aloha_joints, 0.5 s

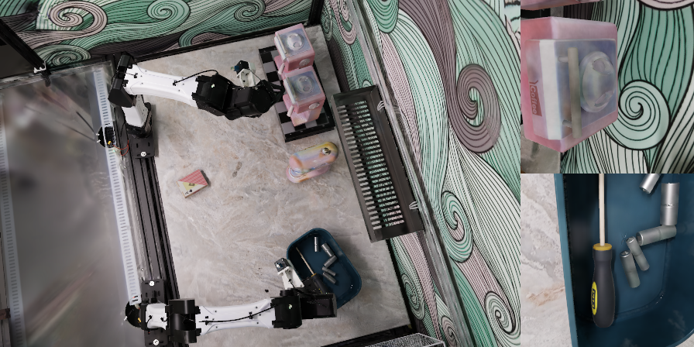R joints -3 120 111 -64 -13 -116, 473 -286 160, 30 21 -93, 84 40 37, 34. L joints -18 98 98 -45 -38 -111, 458 258 311, 73 40 -55, 56 11 82, 22. Camera 343 -236 1417, 3 23 -97, 99 -13 0
[-0.322, 1.714, 1.707, -0.777, -0.662, -1.945, 0.24, -0.048, 2.089, 1.929, -1.115, -0.230, -2.029, 0.36]

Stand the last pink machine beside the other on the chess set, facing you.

[-0.387, 1.662, 1.827, -0.896, -0.780, -2.017, 0.24, -0.048, 2.089, 1.930, -1.115, -0.230, -2.029, 0.37]
